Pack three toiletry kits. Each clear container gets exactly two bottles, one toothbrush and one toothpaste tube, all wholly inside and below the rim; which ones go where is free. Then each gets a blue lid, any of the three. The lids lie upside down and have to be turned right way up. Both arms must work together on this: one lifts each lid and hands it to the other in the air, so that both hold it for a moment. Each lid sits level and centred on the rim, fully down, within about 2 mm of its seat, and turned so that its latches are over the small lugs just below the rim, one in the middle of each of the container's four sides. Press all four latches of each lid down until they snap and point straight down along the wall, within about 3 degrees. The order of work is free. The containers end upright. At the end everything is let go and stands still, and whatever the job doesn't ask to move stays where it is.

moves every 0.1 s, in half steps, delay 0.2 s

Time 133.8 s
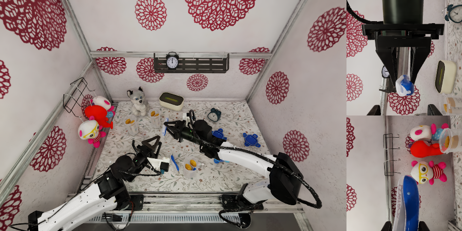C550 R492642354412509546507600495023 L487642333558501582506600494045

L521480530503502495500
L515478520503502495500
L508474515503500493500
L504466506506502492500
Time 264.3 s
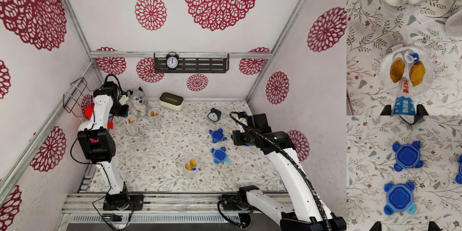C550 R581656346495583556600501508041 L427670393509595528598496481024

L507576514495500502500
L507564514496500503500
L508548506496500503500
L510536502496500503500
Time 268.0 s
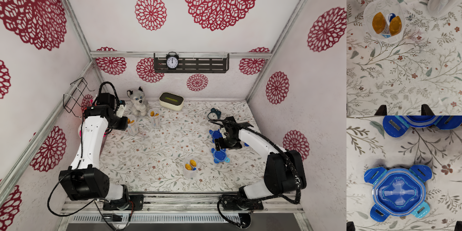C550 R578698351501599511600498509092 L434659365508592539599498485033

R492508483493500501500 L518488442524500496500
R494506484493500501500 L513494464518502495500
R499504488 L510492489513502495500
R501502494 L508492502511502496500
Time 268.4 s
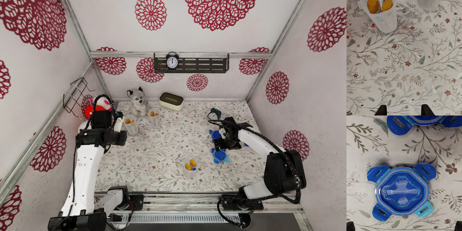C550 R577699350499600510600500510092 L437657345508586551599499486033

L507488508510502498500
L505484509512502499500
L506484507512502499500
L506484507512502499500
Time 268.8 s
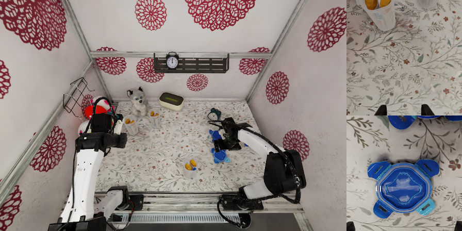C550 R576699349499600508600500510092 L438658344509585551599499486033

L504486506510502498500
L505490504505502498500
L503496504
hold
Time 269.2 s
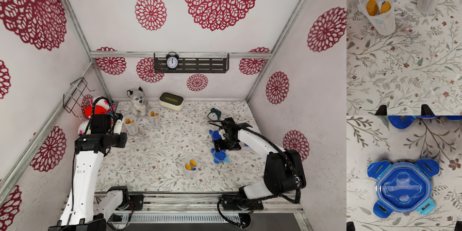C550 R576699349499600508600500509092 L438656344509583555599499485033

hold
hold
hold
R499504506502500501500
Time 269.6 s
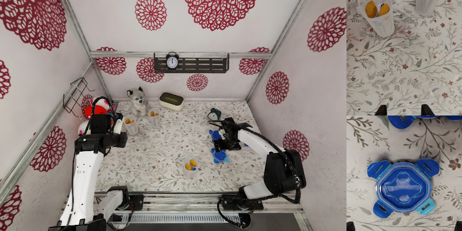C550 R576699349499600508600500509092 L439656345510583555599498484033

R497510512506498501500
R495526515506496501500
R495540520508496502500
R493552519506494501500
R493558519508494502500
R493552514506494501500
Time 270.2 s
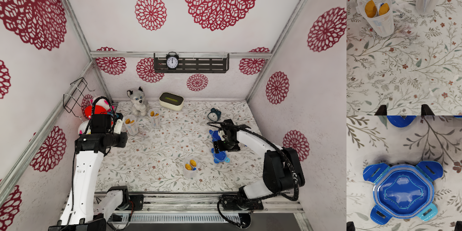C550 R577704349499600507600500509092 L439656345510583555599498484033

R495546511505494503500
R494530508504494502500
R496522505502494501500
R496510505
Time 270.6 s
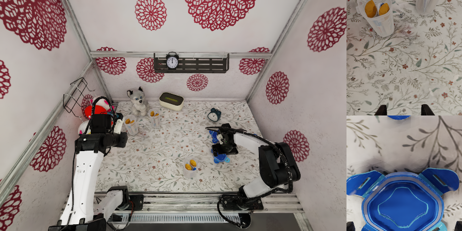C550 R577712349499600506600500510092 L439656345510583555599498484033

R496504505
R496502505
R496500505
R496500505
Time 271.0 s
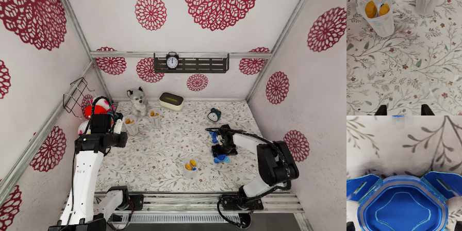C550 R577715348499600505600500510092 L439656345510583555599498484033

R496500505
R496500503
hold
hold
hold
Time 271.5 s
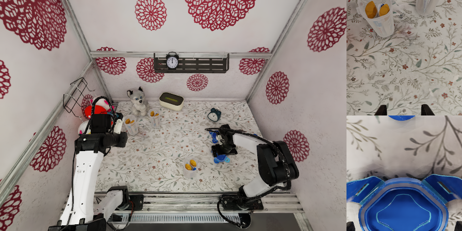C550 R576715349499600506599500511092 L439656345510583555599498484033

hold
R499502502
R498502504502500501500
R497508505
R498512504
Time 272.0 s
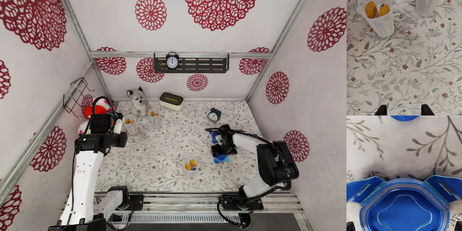C550 R576715349499600507599500512092 L439656345510583555599498484033

R499514502
R499514502
R500512500
R500508500
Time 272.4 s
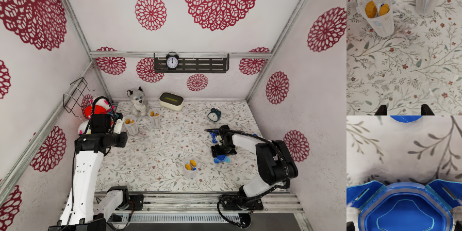C550 R576717349499600507599500512092 L439656345510583555599498484033

R500506500
hold
hold
hold
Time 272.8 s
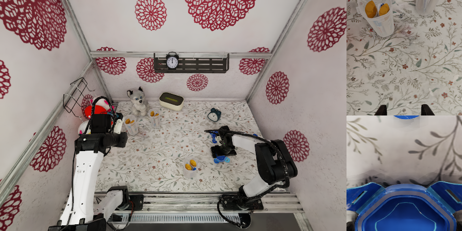C550 R576718349499600507599500513092 L439656345510583555599498484033

R500500500500500500485
R501500498500500500485
R501500498500500500492
R500500500500500500493
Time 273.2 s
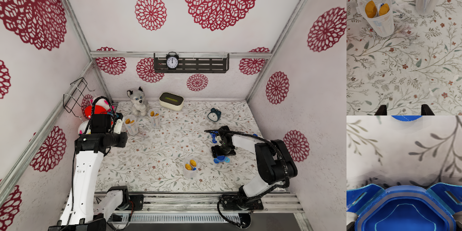C550 R576718349499600507599501513085 L439656345510583555599498484033

R501500498500500500493
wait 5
R504494491496500498490 L521496503496500485540
R506486483492500498490 L541490506491500472540
R504462486494502499490 L582472519482500449540
R502440492 L614460529473500430521
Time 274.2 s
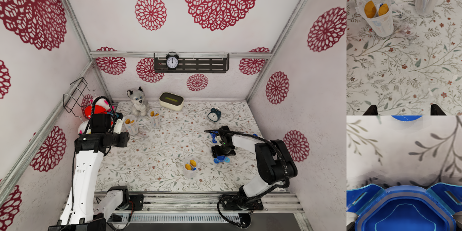C550 R576718349499600507599501513085 L439655345512583555599496484061

R484416524515508509490 L649446537458502416512
R468400558537514520490 L667442539444500407500
R444390577562520538490 L681442530428502409500
R424386592579526553490 L684438518421502410500
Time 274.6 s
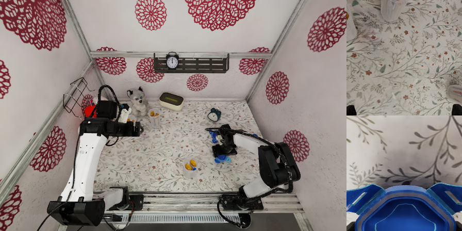C550 R576712348497600508599502512085 L456648353538582543592465484092

R405372590593524570490 L684442507407502416500
R396360581596520583490 L684446498397504423500
R394332570596512592490 L682454488386506433500
R394302561596504596490 L679460480380510439500
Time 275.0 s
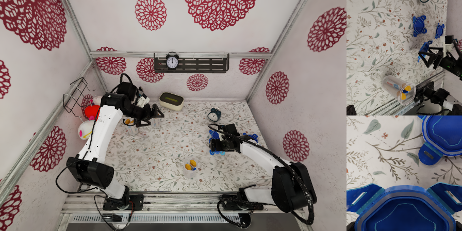C550 R566698356478588542598521507085 L484640361571569515570428499093

R398276543593494599490 L660472474387512454500
R403260523588486599490 L640482471395514464500
R414256499581478596490 L599492473420512478500
R424256478576470591490 L567496479442510486500
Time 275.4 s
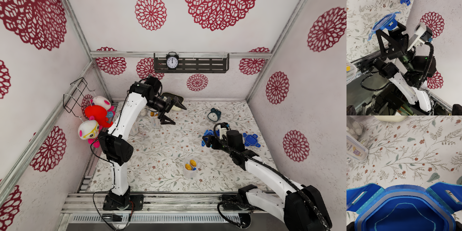C550 R552680360450550571582553521085 L512637363586546480550420533093

R442286464565470579490 L531498486466504493500
R455312455554470568490 L513498491480502495500
R471366462538478546490 L503500493486500498500
R481408474526484530490 L501500494487500499500
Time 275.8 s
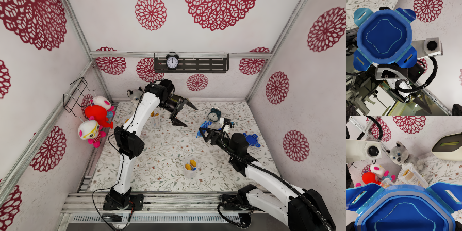C550 R541655358430505571553570547085 L524637361588534466547426547093

R492440485517492519490 L501500494487500499500
R495458491512496512490 L501502494488500497500
R498464495510498511490 L501500494488502497500
R502466496509500509490 L500500496492502498500
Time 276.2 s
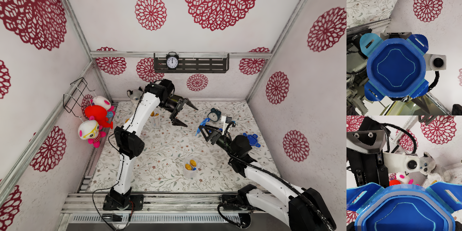C550 R538646355425490566540571557085 L524637361588534466547427549093

R502466496509500509490 L500492496
R502468496509500509490
R501470498510500507490 L502510501
R501476498506500505490 L501512503
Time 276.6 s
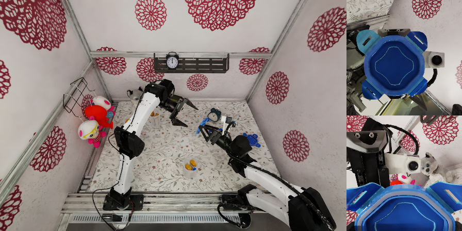C550 R538645354425488565539571558085 L524636360588532465546427550093

R500484500 L501508503
R500490500
R500490500
R500492500
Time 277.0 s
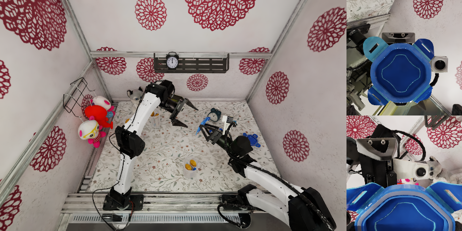C550 R538643354425485565537571560085 L524637360588531464547428551093

R500490500
R500492500
R500496500
hold
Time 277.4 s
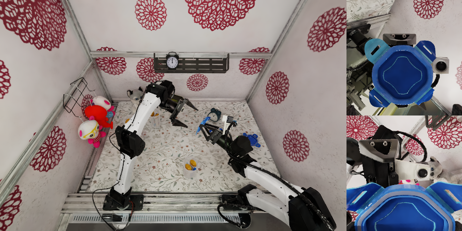C550 R538642354425484564537571560085 L524638360588531464547428551093

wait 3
L505500504500498500500
L510502507503496499500
L522506506
L529506505504496500500
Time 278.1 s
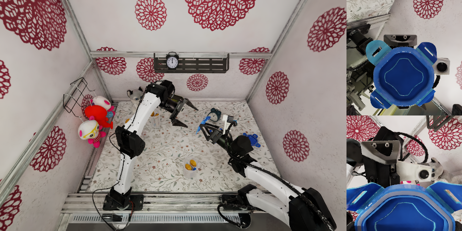C550 R538641354425484564537570561085 L524638361588531464547428551093

L534494494510496498500
L538488485512496499500
L534486480510496498500
L532484484510496498500
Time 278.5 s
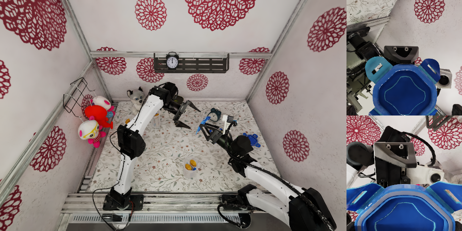C550 R538641354425484564537571560085 L529643361588531464547430554093

L526486486510496498500
L522488486507496499500
L518486486507496499500
L514484484507496499500
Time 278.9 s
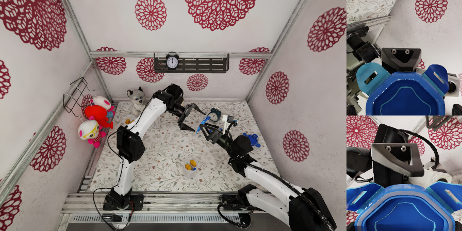C550 R538641354425484564537571560085 L534644358588532463547430554093

L509480486509498500500
L504480486509498500500
L501480489507498499500
L501480489507498499500
